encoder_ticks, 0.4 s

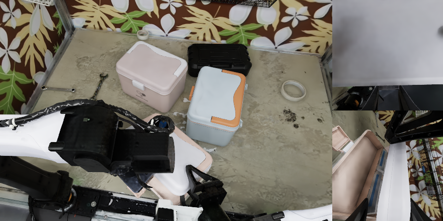R joints 109 61 34 -22 67 -20, 64 -37 191, 77 55 -31, 46 -15 88, 63. L joints -84 76 79 -83 -12 -49, 63 71 221, 22 -14 -97, -57 -82 -1, 30. Camera -104 -12 755, 52 8 -85, 16 -99 0
3293,2745,2435,1792,2808,1816,63,1095,2910,2947,1108,1915,1493,30

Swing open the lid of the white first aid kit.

3293,2747,2438,1795,2808,1816,64,1093,2910,2948,1107,1910,1492,45
